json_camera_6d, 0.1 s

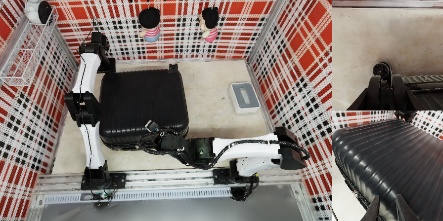R -48 85 761, -62 -37 69, 65 -74 19, 27. L -298 -210 987, -4 12 99, 100 -4 4, 44. Camera 930, -1 -50 -86
{"right": {"position": [-0.048, 0.085, 0.761], "rotation": [-0.441, -0.565, -0.698, 0.645, -0.740, 0.191], "gripper": 0.027}, "left": {"position": [-0.298, -0.210, 0.987], "rotation": [-0.046, -0.992, 0.118, 0.998, -0.041, 0.041], "gripper": 0.044}}

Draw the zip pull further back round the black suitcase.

{"right": {"position": [-0.074, 0.096, 0.746], "rotation": [-0.290, -0.594, -0.751, 0.779, -0.602, 0.176], "gripper": 0.028}, "left": {"position": [-0.295, -0.210, 0.987], "rotation": [-0.045, -0.992, 0.118, 0.998, -0.041, 0.041], "gripper": 0.001}}
